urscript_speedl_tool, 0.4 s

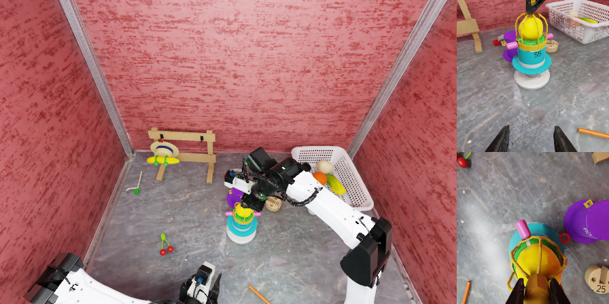R 68 676 415, -38 91 17, 40 -1 92, 20. L -35 717 201, 40 35 85, 90 1 -43, 36. Camera 888, 1 72 69, 100 -2 0

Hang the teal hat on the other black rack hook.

speedl(in_tool([0.037, -0.001, -0.084, 0.00, 0.00, 0.00]), a=5) # right
rq_move(232) # right
speedl(in_tool([0.000, 0.000, 0.000, 0.00, 0.00, 0.00]), a=5) # left
rq_move(155) # left
